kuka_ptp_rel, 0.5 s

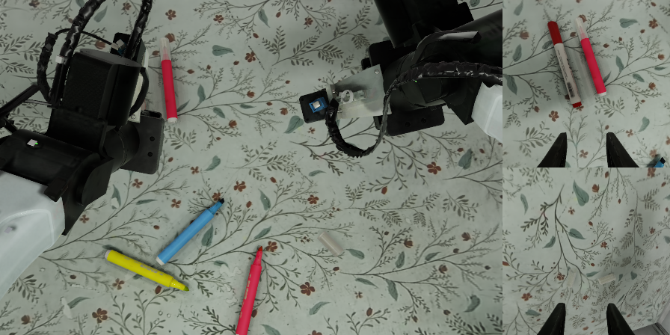R joints 14 103 83 -55 2 -80, 386 -213 126, 28 2 -96, 96 7 28, 36. L joints -28 108 76 -29 -5 -7, 407 96 93, 46 -16 -87, -36 -93 -1, 36. Camera 154 -6 750, 26 -5 -97, -17 -99 0

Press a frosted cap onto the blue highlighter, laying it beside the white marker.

R: PTP_REL {A1 -3.83, A2 7.26, A3 8.86, A4 -8.37, A5 -0.79, A6 3.10}
R: GRIP(36.4)
L: PTP_REL {A1 -3.62, A2 -11.08, A3 -9.96, A4 -3.24, A5 4.60, A6 8.65}
L: GRIP(36.3)
